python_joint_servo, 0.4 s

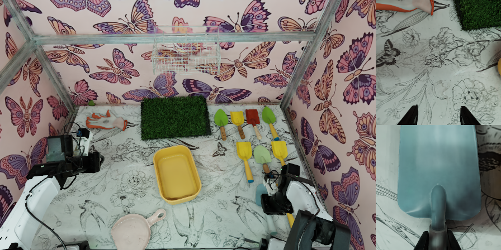R joints -22 73 34 -50 -5 -20, 167 -349 21, 4 8 -100, -1 -100 -9, 18. L joints 5 67 50 -35 12 5, 320 295 163, 62 -17 -76, -11 -99 13, 46. Camera -107 -40 888, 63 -1 -78, -2 -100 0
right.servo_j([-0.376, 1.277, 0.588, -0.878, -0.090, -0.354])
right.gripper.move(0.018)
left.servo_j([0.083, 1.173, 0.880, -0.608, 0.217, 0.082])
left.gripper.move(0.046)

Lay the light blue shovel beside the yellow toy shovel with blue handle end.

right.servo_j([-0.390, 1.264, 0.587, -0.886, -0.101, -0.371])
right.gripper.move(0.000)
left.gripper.move(0.045)
